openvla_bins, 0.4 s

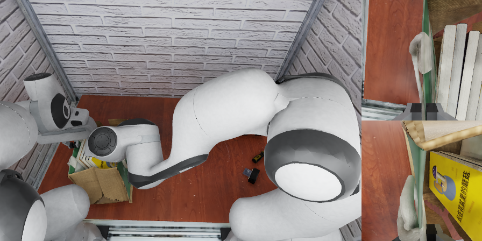R -217 112 743, -13 23 97, -99 -10 -11, 4. L -399 91 754, 1 76 65, 99 -12 12, 4. Camera 891, 3 -63 -78

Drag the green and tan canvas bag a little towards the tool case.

126 126 124 127 128 127 112 126 127 124 128 128 128 92
